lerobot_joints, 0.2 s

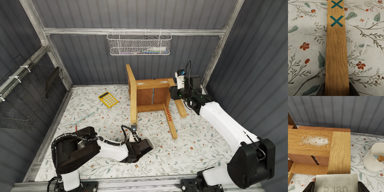R joints 14 81 70 -19 2 1, 427 -203 277, 85 18 -50, 21 -98 -1, 54. L joints -66 107 47 -5 -45 -56, 252 29 21, 77 1 -64, 1 -100 0, 28. Camera -121 -5 805, 68 -3 -73, -2 -100 2
{"right_j1.pos": 14.3, "right_j2.pos": 80.8, "right_j3.pos": 69.8, "right_j4.pos": -18.6, "right_j5.pos": 2.1, "right_j6.pos": 1.0, "right_grip.pos": 58, "left_j1.pos": -66.1, "left_j2.pos": 106.9, "left_j3.pos": 47.1, "left_j4.pos": -4.8, "left_j5.pos": -45.4, "left_j6.pos": -56.1, "left_grip.pos": 30}

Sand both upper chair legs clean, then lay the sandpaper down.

{"right_j1.pos": 13.3, "right_j2.pos": 88.9, "right_j3.pos": 76.1, "right_j4.pos": -21.8, "right_j5.pos": 1.6, "right_j6.pos": 0.6, "right_grip.pos": 53, "left_j1.pos": -66.0, "left_j2.pos": 106.9, "left_j3.pos": 47.1, "left_j4.pos": -5.1, "left_j5.pos": -44.7, "left_j6.pos": -56.0, "left_grip.pos": 20}
